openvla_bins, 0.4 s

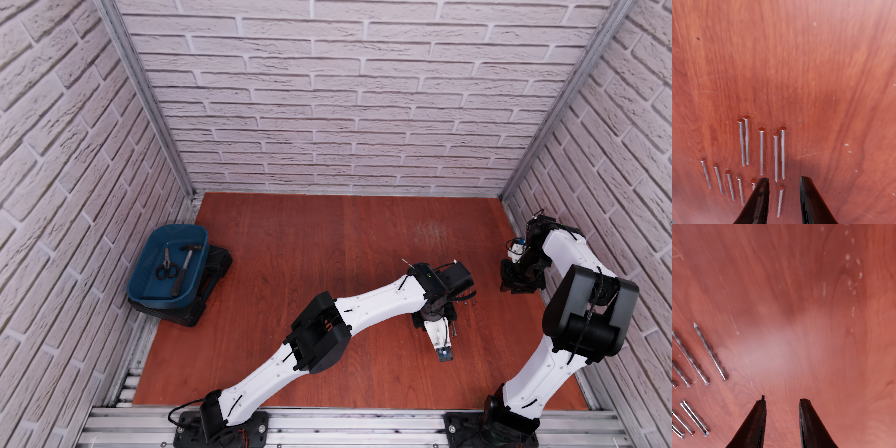R 482 182 915, -4 64 77, 96 23 -15, 22. L 260 260 865, 30 57 76, -95 26 19, 21. Camera 887, 3 -63 -78

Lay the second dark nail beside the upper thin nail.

128 128 128 128 128 128 63 127 128 128 128 129 129 63
